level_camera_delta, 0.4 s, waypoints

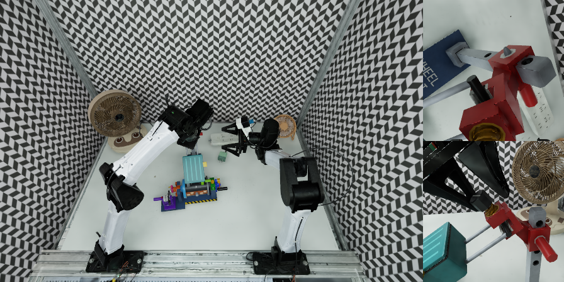R 48 616 523, -100 0 5, 5 0 100, 92. L -89 599 517, -7 83 55, 35 -50 79, 42. Camera 871, -1 77 64, 100 1 0

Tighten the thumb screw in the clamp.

R500500500500500500501 L500502500499500501483
